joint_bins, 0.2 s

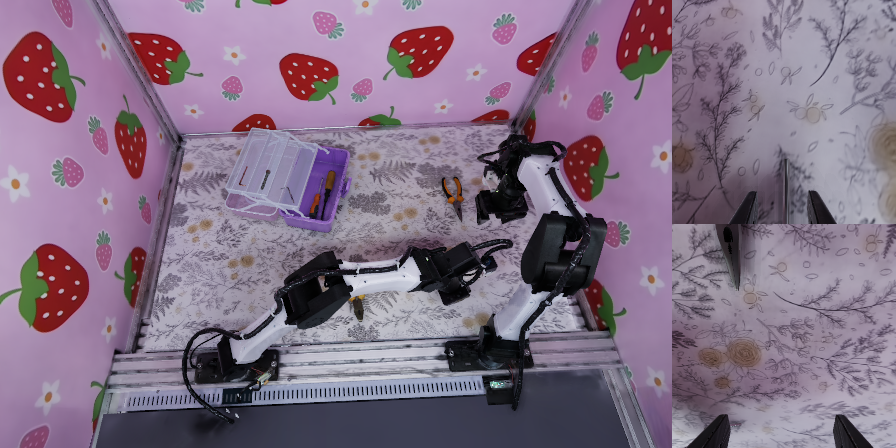R joints -8 101 84 -75 0 -9, 311 -353 116, -2 0 -100, 0 -100 0, 60. L joints -73 135 106 -25 4 5, 163 -262 41, 11 -58 -81, -98 -20 1, 28. Camera -166 48 971, 50 0 -87, -4 -100 -3

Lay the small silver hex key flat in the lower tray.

128 128 128 128 128 128 166 128 130 126 132 128 128 80
